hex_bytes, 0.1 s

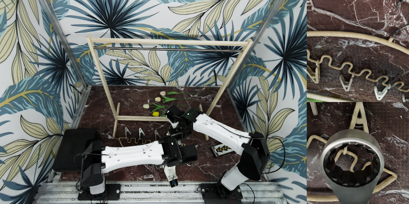R 146 749 352, -4 99 14, 91 -2 40, 18. L 63 713 232, -5 94 33, -95 6 -31, 45. Camera 881, 2 79 62, 100 -2 0

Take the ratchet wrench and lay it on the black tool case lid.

8207727E7810833817FFF82C7347CF8307D682C810
